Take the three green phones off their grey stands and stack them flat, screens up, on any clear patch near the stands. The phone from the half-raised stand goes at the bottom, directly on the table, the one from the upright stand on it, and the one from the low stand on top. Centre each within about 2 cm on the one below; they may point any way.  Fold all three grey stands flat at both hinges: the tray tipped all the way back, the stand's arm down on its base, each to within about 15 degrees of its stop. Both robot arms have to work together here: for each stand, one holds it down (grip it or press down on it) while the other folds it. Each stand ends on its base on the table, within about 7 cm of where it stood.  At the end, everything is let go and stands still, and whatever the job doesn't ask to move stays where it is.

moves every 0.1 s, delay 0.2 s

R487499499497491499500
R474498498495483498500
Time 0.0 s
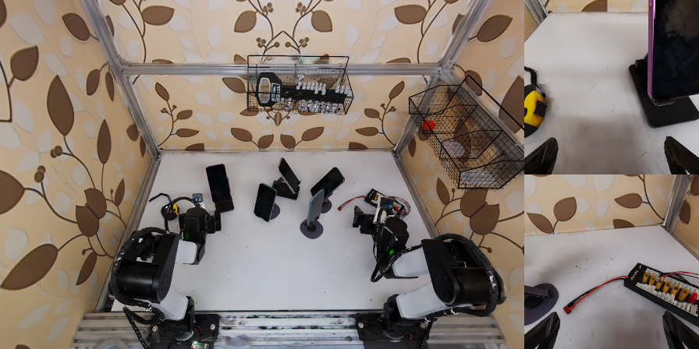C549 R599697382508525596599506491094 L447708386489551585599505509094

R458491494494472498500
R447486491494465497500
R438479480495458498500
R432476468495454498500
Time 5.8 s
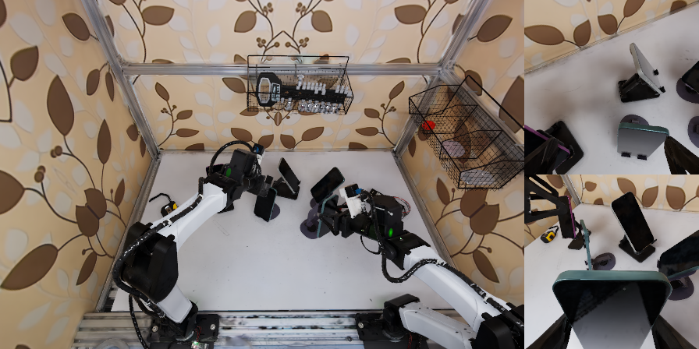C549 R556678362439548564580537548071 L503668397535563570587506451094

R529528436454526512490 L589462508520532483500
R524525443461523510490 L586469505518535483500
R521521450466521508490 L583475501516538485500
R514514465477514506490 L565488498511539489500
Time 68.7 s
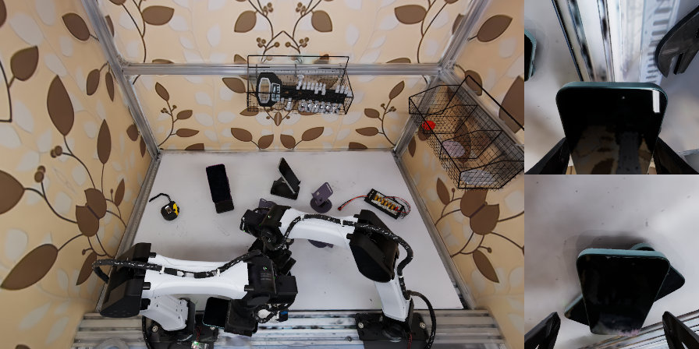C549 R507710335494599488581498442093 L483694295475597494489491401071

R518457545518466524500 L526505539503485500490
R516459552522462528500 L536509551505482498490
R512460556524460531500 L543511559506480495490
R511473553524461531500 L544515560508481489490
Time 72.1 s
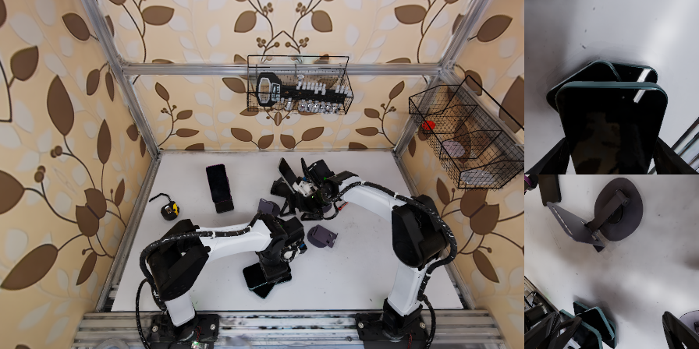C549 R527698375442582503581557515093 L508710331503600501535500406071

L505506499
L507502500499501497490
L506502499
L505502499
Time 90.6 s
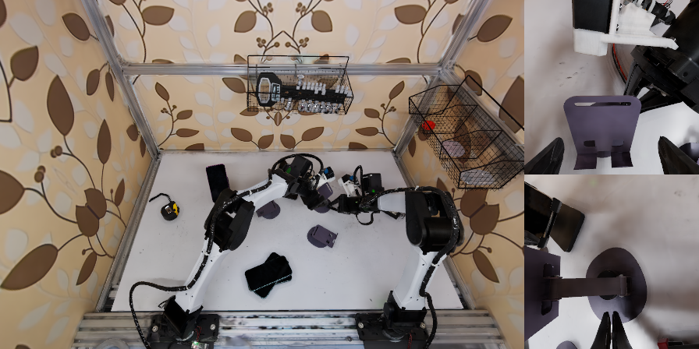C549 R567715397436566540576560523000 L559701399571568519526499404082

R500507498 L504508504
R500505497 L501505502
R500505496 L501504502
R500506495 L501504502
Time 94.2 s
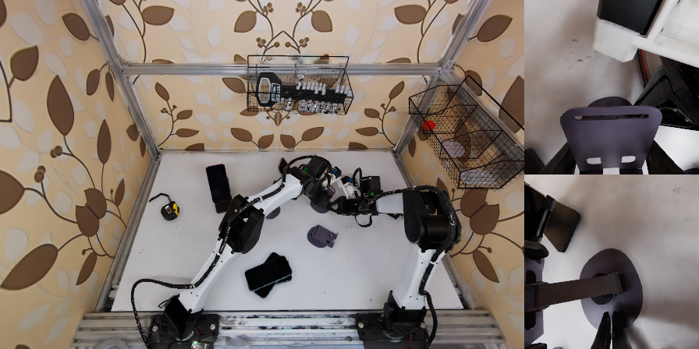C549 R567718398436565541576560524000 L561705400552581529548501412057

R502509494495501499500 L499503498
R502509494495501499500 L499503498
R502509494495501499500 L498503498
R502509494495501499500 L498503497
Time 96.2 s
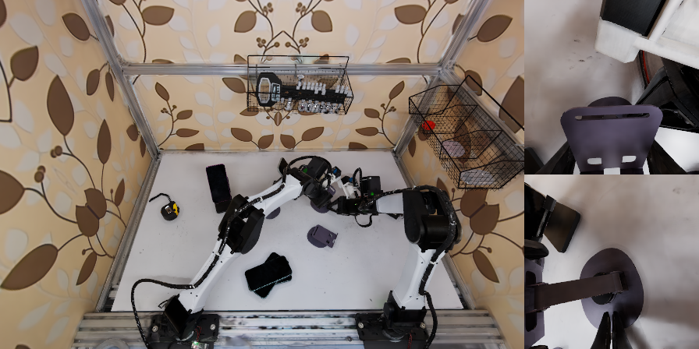C549 R567718398436565541576560524000 L561706400551580530550501413068

R502508495496501499500 L512475517512499482500
R502508495496501499500 L515458522517499476500
R502508495496501499500 L517440524522498469500
R502508496497501499500 L520429525524499464500
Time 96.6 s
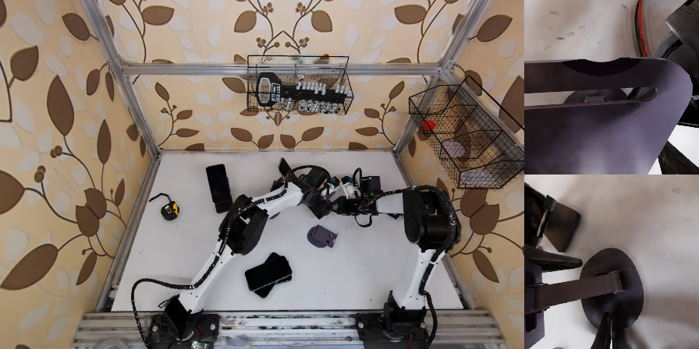C549 R567718398436565541576560524000 L560716396551582528549500413079

R502508496497501499500 L517432522524499463500
R502508495497501499500 L515435520524499463500
R502508495496501499500 L510444517521499467500
R502508495496500499500 L508449515518500470500
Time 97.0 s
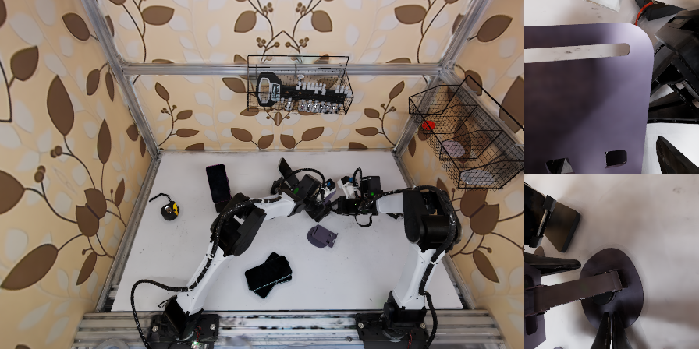C549 R567718398436565541576560524000 L561715396563567538550502413079

R502508495496500499500 L506454514514500476500
R502508495496501499500 L502466511510500483500
R502508496497501499500 L501468511508500488500
R502508496497501499500 L501470511507500490500
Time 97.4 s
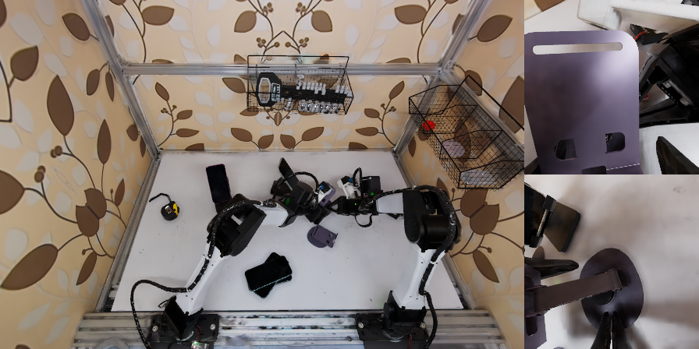C549 R567718398436565541576561524000 L562713396573551544551501414079

R502508495497501499500 L501471511506500492500
R502508495496501498500 L501471511506500492500
R502508495496501499500 L501471511506500493500
R502508495496500499500 L501472511506500493500
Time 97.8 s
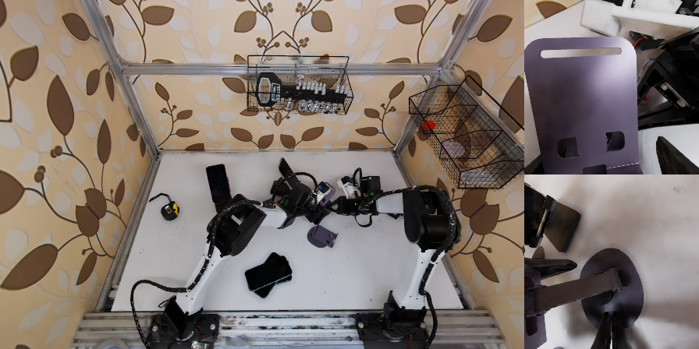C549 R567718398436565541576561524000 L562712396575549545551501414079

R502508495497500499500 L501472511506500493500
R502508496497501499500 L502474509505500493500
R502508496497501498500 L503477506504500494500
R502508495497501498500 L504485502503500496500
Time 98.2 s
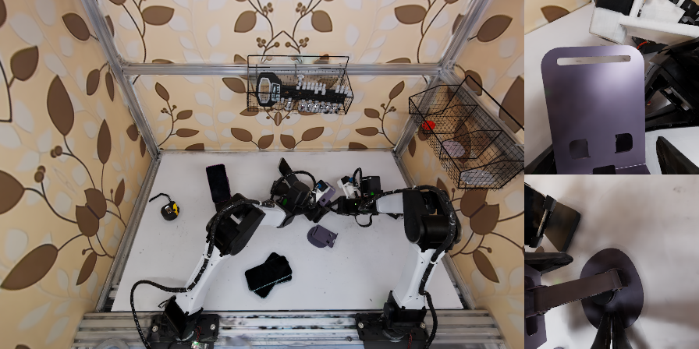C549 R567718398436564541576561524000 L561710398576546546552501414079

R502508495497501498500 L503493500
R502508495497500499500
R501508494496500499500 L501502499
R502508494496500499500 L501502499
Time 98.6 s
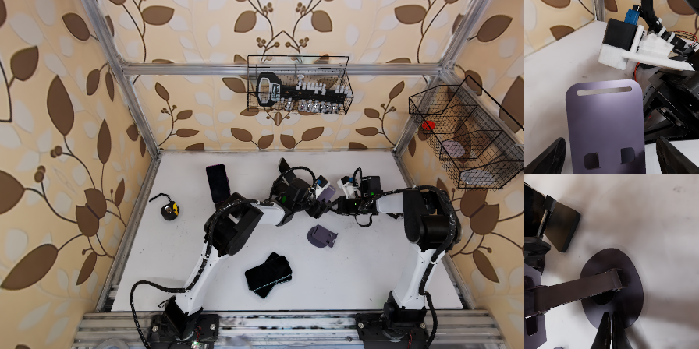C549 R567718398436564541576561524000 L562705400578541548552502414079

R502508495497501498500 L501502500
R502508496497501498500 L500502500
R502508496497501498500 L500502500
R502508495497500499500 L500502501
R502508495497500499500 L500502501
R502508495497500499500 L500502501
R502508495497501498500 L500502500
R503513492495501497500 L500502500500500501460
R505518488492502497500 L500502500500500501460
R506524484490502496500 L500502500500500501460
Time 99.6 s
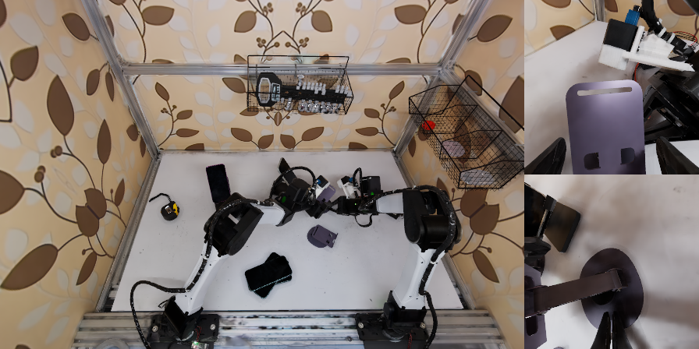C549 R567718398436564541576561524000 L562705400578541548552502415069

R507529481487503495500 L500503499500501501460
R508532478486503494500 L483546485486500516460
R509535475484503493500 L466589471473499532460
R509535475485503493500 L454602461466498542490
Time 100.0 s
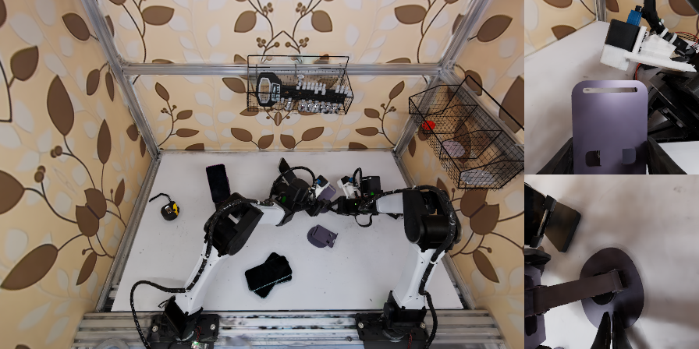C549 R567718398435564541576561524000 L562705400577541548553501415058

R509535476485503493500 L443614450460498550490
R509535475485503493500 L442607449461499552490
R509535476485503493500 L440602447461499554490
R510535476485503493500 L444596450463500551490
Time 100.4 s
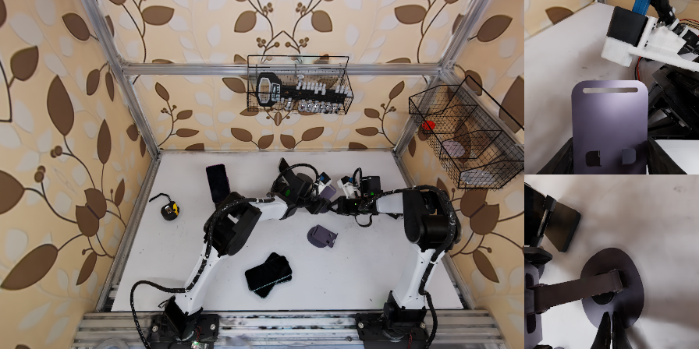C549 R567718398435564541576561524000 L561705400571554545553499415058

R511535477485504492500 L447590453465500548490
R511535477485504492500 L455584460471500540490
R511535477485504492500 L463578466476500533490
R511535477485504492500 L473570475485500521490
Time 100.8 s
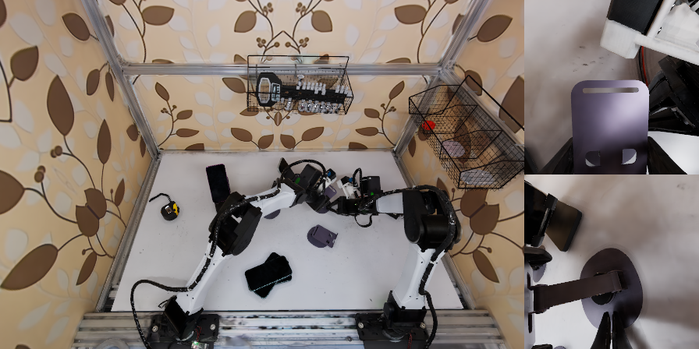C549 R567718397435564540575562524000 L560706400558572537554499416058

R511535477485504492500 L483562483492500511490
R511535477485504492500 L484561484498500503490
R511535477485504492500 L485559485502500496490
R511535477485504492500 L484561484505500491490
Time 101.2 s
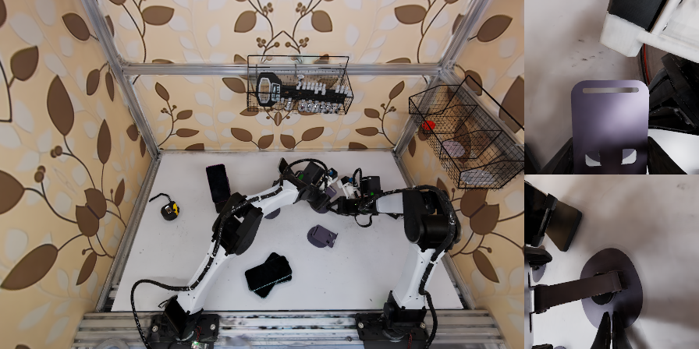C549 R567718397435564540575562524000 L560706399556575536555499416058

R511535477485504492500 L484561483506500489490
R511535477485504492500 L481567481504499490490
R511535477485504492500 L480572479501499493490
R511535477485504492500 L478578477496500499490
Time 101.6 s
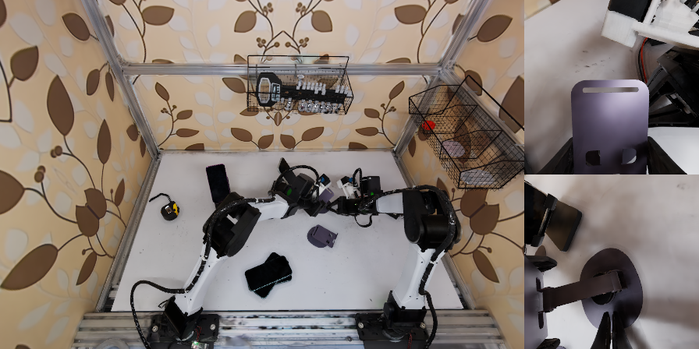C549 R567718397435564540575562524000 L558708398568557546555500417058

R511535477485504492500 L476585475491500505490
R511535477485504492500 L473591473485500513490
R511535477485504492500 L470597469480500519490
R509530481488503493500 L480570480486500514490
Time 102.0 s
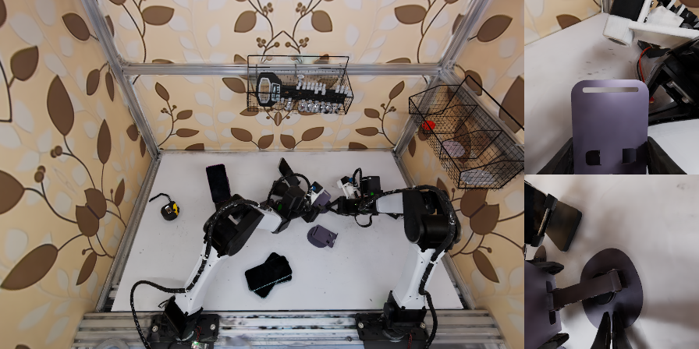C549 R567718397435564540575562524000 L557710397576540552556501417058

R508525484490503494500 L490543489493500508490
R505516491494502496500 L496523495498501503490
R503506497498501498500 L502503500503501498490
R503507497498501498500 L502504499502501498490
R503507497498501498500 L501505500502501498490
R503507496498501498500 L501505499
R503508496497501498500 L501505499
R503508496497501498500 L501505499
R503508496497501498500 L501505499
R503508496497501498500 L501505499
R503508496497501498500 L501505499
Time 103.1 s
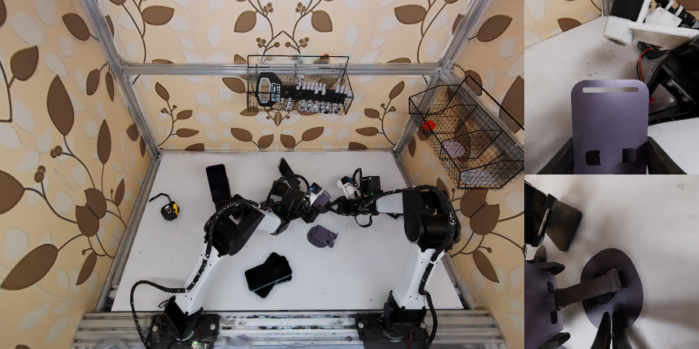C549 R567718397435564540575562524000 L557711397576538552556501417058

R503508495497501498500 L500505499
R503508495497501497500 L500505498
R503508495497501497500 L499505498
R503508495497501498500 L499505498
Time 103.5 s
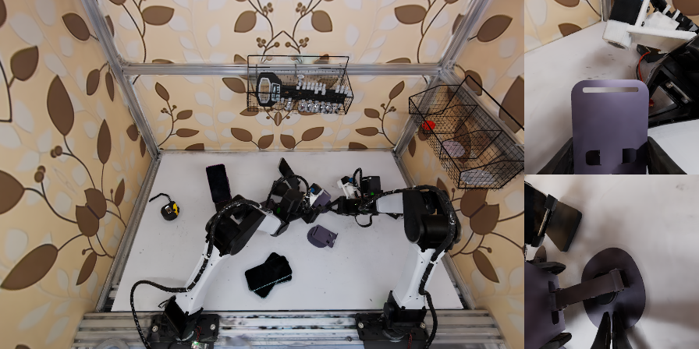C549 R567718397435564540575562524000 L558711398577535553556501417058

R503508496497501498500 L499505498
R504513493495501497500 L484545485487500516490
R505517490494502496500 L469585472474499530490
R507523486491502495500 L458601462466498540490
R508529482488503493500 L446614452459498549490
R509532479487503493500 L441616447457498553490
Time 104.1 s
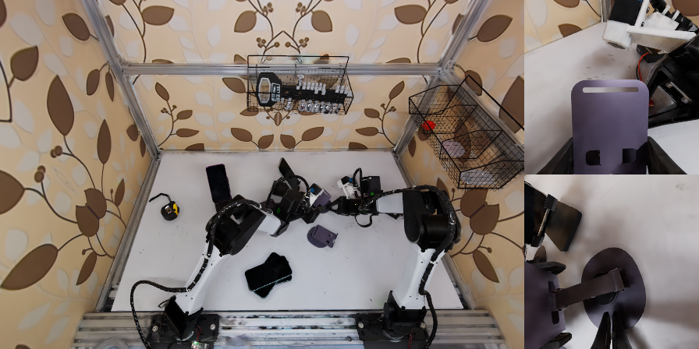C549 R567718397435564540575562524000 L558711398577536553556501417057

R510535476485504492500 L436618442455498556490
R510535476485503492500 L432620438454498558490
R510535476485503492500 L427623434452498561490
R510535477485503492500 L425622432452497562490
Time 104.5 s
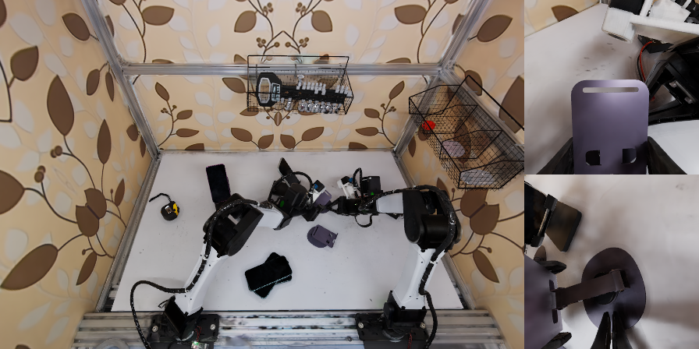C549 R567718397435564540575562524000 L558711398573548549555500417057

R510535477485503492500 L424621431452497563490
R510535476485503492500 L422620429451497564490
R510535476486503492500 L420620428451497565490
R510535476486503492500 L417621425450497567490
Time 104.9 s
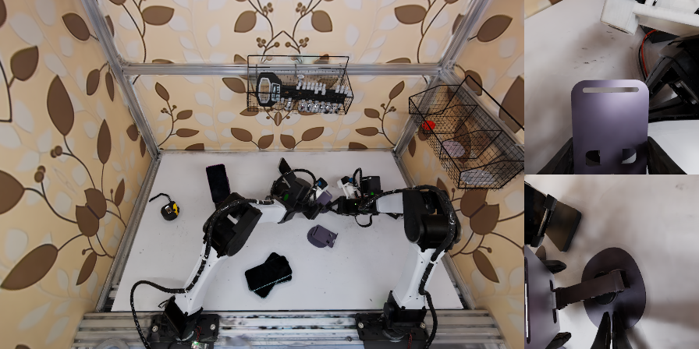C549 R567718397435564540575562523000 L558711398568558545555500417057

R510535476486503492500 L414622423449497568490
R510535476486503492500 L413620422449497568490
R510535476486503492500 L413612422451498566490
R510535476485503492500 L417604425453498563490
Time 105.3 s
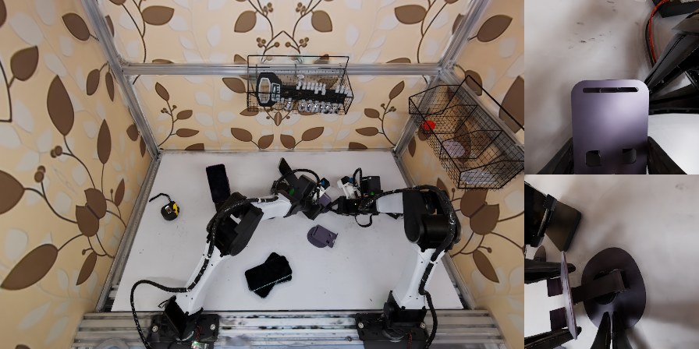C549 R567718397435564540575562523000 L557716397558571539556499417058

R510535476486503492500 L421602428455499561490
R510535476486503492500 L425601431458499557490
R509535476486503492500 L429600435461499553490
R509535477486503492500 L431599436465499547490
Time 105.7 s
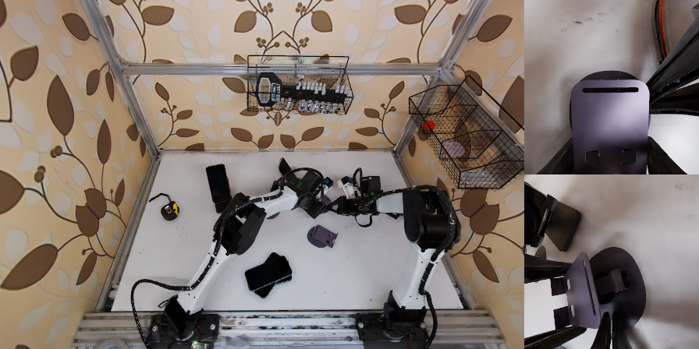C549 R567718397435564540575562523000 L556717397548582532557499418058

R508535477486503492500 L432599437469499542490
R506530480488502493500 L454570455480499528490
R505525484490502494500 L474544473489499517490
R502507492496501496500 L487523484494499510490
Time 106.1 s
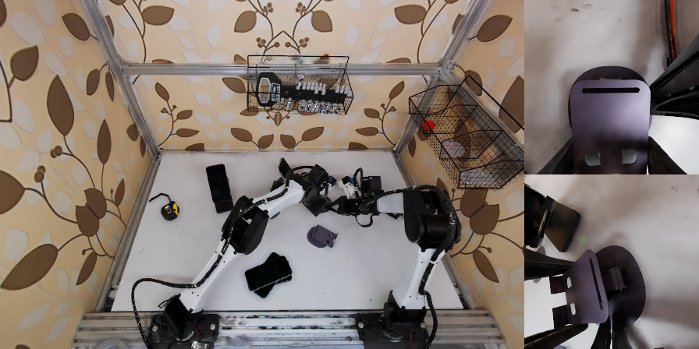C549 R568718398435564541575562523000 L557717397540588527557499418058

R498489500501499499500 L499501494500499503490
R505485496 L499498494500499503526
R513482491 L499495494501499503526
R517476488 L497484493500499503522
R520470489504499499500 L492474493500498504500
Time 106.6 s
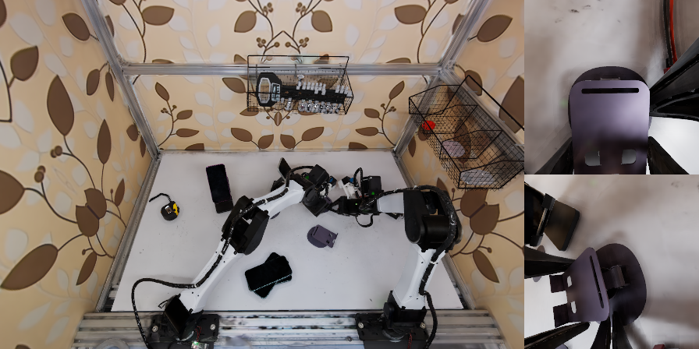C549 R568718396435565539576562522000 L557717397540587528557500418070

R516463495508499500500 L487464494500497504500
R511459501511498501500 L486454494500497504500
R504459509514497502500 L487456495501497503500
R501461515515497502500 L488459496501497502500
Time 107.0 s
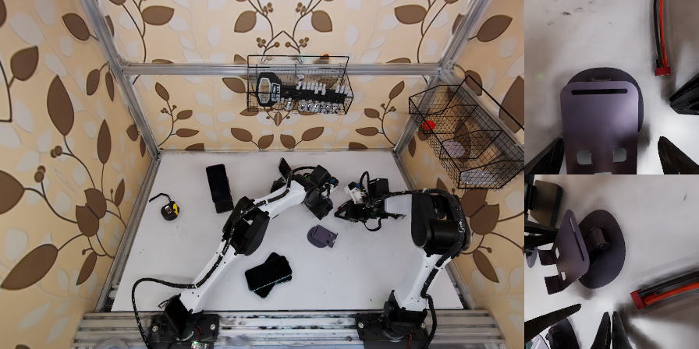C549 R574718388438571533578561514000 L558716396540588526556500417082

R499465517515497503500 L488467495501498502500
R499465519516497503500 L489472496501498503500
R499465521517497503500 L489473496501498502500
R499464522517498503500 L489472496501498502500
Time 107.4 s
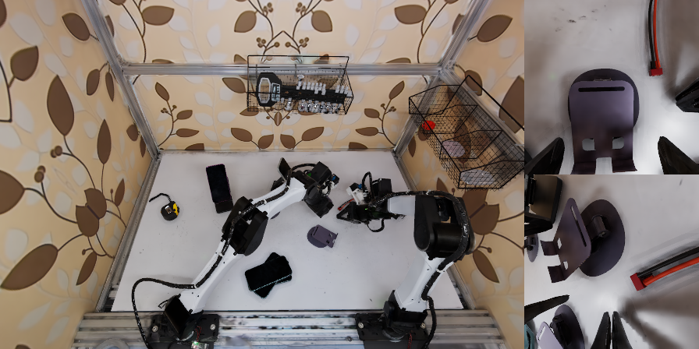C549 R575717386438572531578561513000 L557712396540588527556500417082

R499466521516498503500 L491474497501498502500
R497472518513498503500 L493482498
R497482514509498503500 L495495498
R498491508505499502500 L496505498
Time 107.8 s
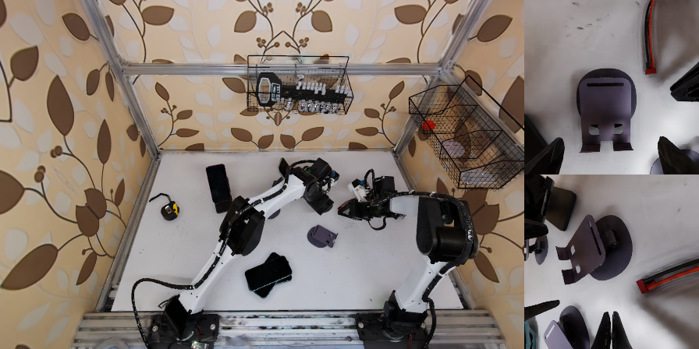C549 R575711389438569537578560518000 L556705395539588528557501418082

R499497504 L497508498
L499506499
L501505500
L501505500
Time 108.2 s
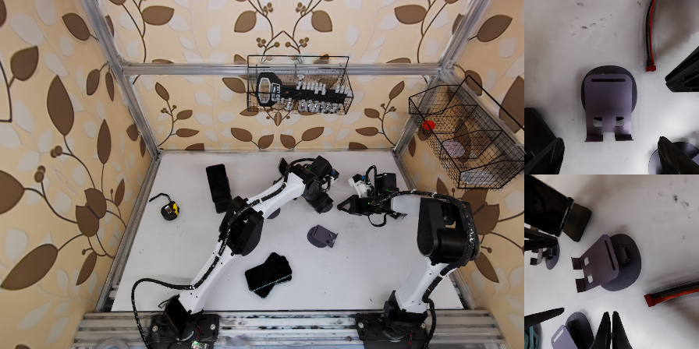C549 R574708392435565540576561524000 L555704395537589528558502418082

L501505500
L501505500
L501504500
L501504500
R500502499 L501504500
L501504500
L501504500
L501504500
L501504500
R500489496 L500488500501500499512
R500477493499499500500 L500473499502500498512
R500469479498499500500 L492465492501500498507
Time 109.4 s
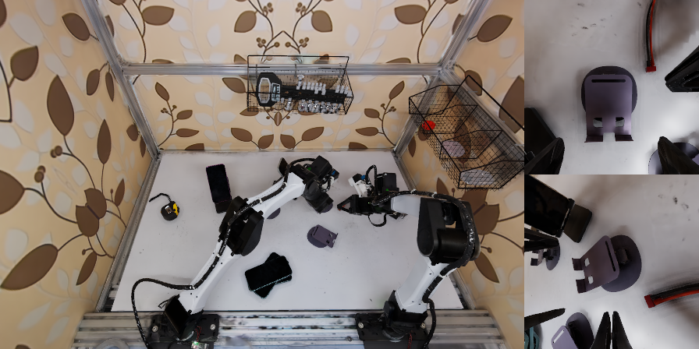C549 R574708392435565540576561524000 L555704395537588528558502418084

R501465468497498500500 L485457486
R501468461496498501500 L478452479500500499500
R501476458494498501500 L475448477
R500487465494498501540 L480455481501500499500
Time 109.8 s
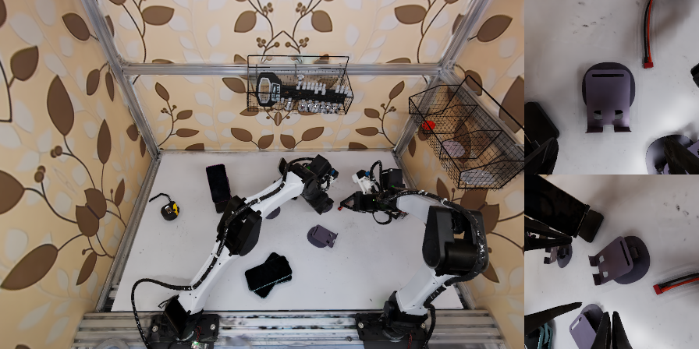C549 R575697388436565541576560524000 L552700393537589528558502419093

R499493472495498501540 L483468484
R498500480496498501540 L489481490
R497504485496498502540 L491491491
R496506487497498502540 L493491493
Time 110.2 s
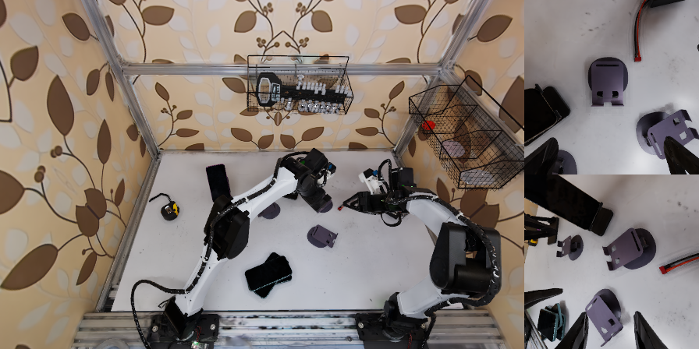C549 R577690382436565541577560523048 L548689388538588529558502419093

R497505489497498502526 L494489494
R497505489498498501510 L495487495
R497504491498498501500 L495486495
R497503492 L496487496
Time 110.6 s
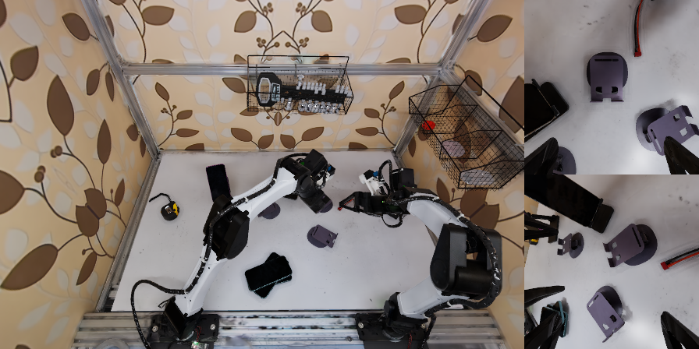C549 R577690381436565540576561523092 L547690388537588528558502419093

R498501495 L497490497
R498500497 L498496499
hold
L499504500
